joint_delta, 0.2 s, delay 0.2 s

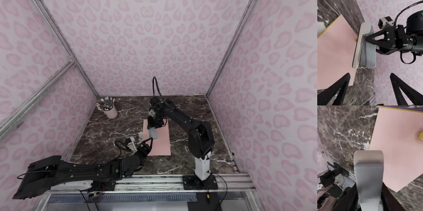R joints 34 113 101 -68 -24 21, 302 -12 139, -12 43 -90, 24 -86 -44, 36. L joints -78 75 27 28 -46 -89, 189 -1 157, 84 -48 -26, 9 -36 93, 86. Camera -47 -60 802, 64 0 -77, -1 -100 0

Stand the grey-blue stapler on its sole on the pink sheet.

R592584539470695581489 L480465491444457473501
